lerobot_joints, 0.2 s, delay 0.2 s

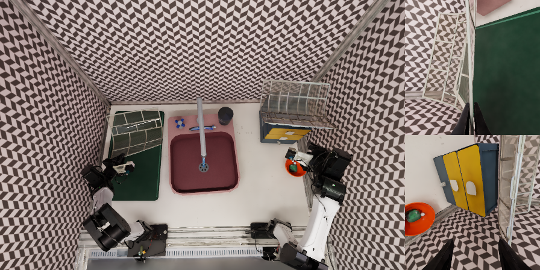R joints -26 71 78 -51 -15 -96, 328 -412 302, 74 -8 -67, 65 -19 74, 51. L joints 39 92 40 12 53 100, 364 432 115, 86 -32 -40, -49 -26 -83, 5. Camera 89 27 1150, 35 0 -94, -1 -100 0
{"right_j1.pos": -25.7, "right_j2.pos": 70.6, "right_j3.pos": 78.3, "right_j4.pos": -50.7, "right_j5.pos": -14.8, "right_j6.pos": -96.3, "right_grip.pos": 55, "left_j1.pos": 39.1, "left_j2.pos": 92.1, "left_j3.pos": 40.3, "left_j4.pos": 11.5, "left_j5.pos": 52.9, "left_j6.pos": 100.0, "left_grip.pos": 5}

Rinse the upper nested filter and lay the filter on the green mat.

{"right_j1.pos": -33.1, "right_j2.pos": 79.5, "right_j3.pos": 87.8, "right_j4.pos": -50.1, "right_j5.pos": -20.3, "right_j6.pos": -103.5, "right_grip.pos": 55, "left_j1.pos": 36.7, "left_j2.pos": 104.2, "left_j3.pos": 48.9, "left_j4.pos": 22.6, "left_j5.pos": 54.6, "left_j6.pos": 99.5, "left_grip.pos": 0}
